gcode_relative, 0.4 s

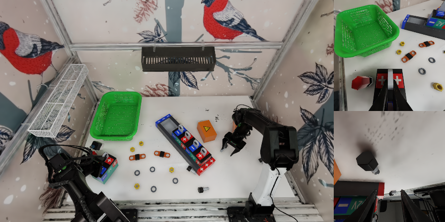R 292 -260 58, -31 31 -90, -71 -70 0, 46. L 229 370 132, 70 -33 -63, -46 -89 -5, 8. Camera -111 72 887, 64 -1 -77, -2 -100 0

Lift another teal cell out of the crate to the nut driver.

T1 G91 G1 X0.0 Y0.0 Z0.0 A0.0 B0.0 C0.0 S45.7
T2 G91 G1 X0.4 Y0.3 Z-8.4 A-0.1 B0.0 C0.1 S0.0
